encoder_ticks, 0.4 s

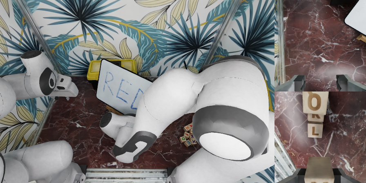R joints 24 4 39 -156 -16 133 43, 152 -44 101, -5 -45 -89, 98 -18 4, 29. L joints 17 -33 -10 -163 -6 131 59, 329 354 263, 0 0 -100, 0 -100 0, 44. Camera -102 -45 882, 62 0 -79, 2 -100 2
2316,2097,2493,268,1863,3563,2538,29,2244,1674,1940,190,1975,3537,2714,44

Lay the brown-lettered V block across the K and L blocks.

2363,2295,2432,391,1759,3604,2672,0,2244,1674,1940,190,1975,3537,2714,43
